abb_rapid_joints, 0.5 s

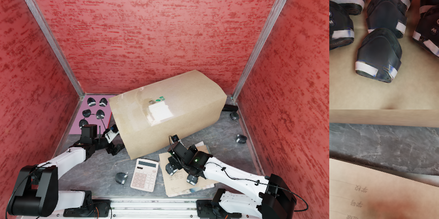R joints 52 67 41 -36 25 17, 222 -141 105, 60 6 -80, 39 -89 23, 89. L joints -2 77 32 -1 39 35, 311 187 92, 51 -65 -57, -80 -60 -3, 81. Camera -122 -45 878, 64 -1 -77, 0 -100 1
T_ROB_R: MoveAbsJ [52.4,67.3,41.3,-36.5,25.3,17.4], vmax, fine, tool0;
T_ROB_R: g_MoveTo 89.4;
T_ROB_L: MoveAbsJ [-1.9,76.9,31.8,-1.3,39.0,35.1], vmax, fine, tool0;
T_ROB_L: g_MoveTo 80.6;

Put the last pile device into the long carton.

T_ROB_R: MoveAbsJ [22.8,66.7,34.5,-23.2,39.3,34.4], vmax, fine, tool0;
T_ROB_R: g_MoveTo 90.2;
T_ROB_L: MoveAbsJ [3.8,65.0,30.0,-22.7,42.1,47.1], vmax, fine, tool0;
T_ROB_L: g_MoveTo 81.9;
